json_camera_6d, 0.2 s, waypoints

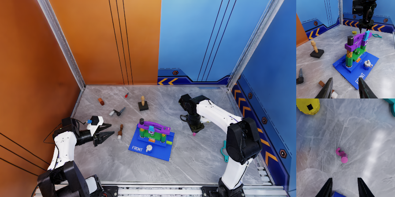R 267 170 879, 26 59 77, 25 73 -64, 38. L -187 152 755, 86 -18 48, 46 67 -58, 44. Camera 872, -1 -66 -75
{"right": {"position": [0.267, 0.170, 0.879], "rotation": [0.934, -0.354, -0.042, 0.246, 0.726, -0.642], "gripper": 0.038}, "left": {"position": [-0.187, 0.152, 0.755], "rotation": [0.214, -0.722, -0.658, 0.462, 0.668, -0.583], "gripper": 0.044}}

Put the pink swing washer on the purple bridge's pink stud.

{"right": {"position": [0.269, 0.176, 0.901], "rotation": [0.933, -0.359, -0.022, 0.269, 0.737, -0.620], "gripper": 0.038}, "left": {"position": [-0.187, 0.152, 0.755], "rotation": [0.212, -0.723, -0.658, 0.461, 0.668, -0.584], "gripper": 0.044}}
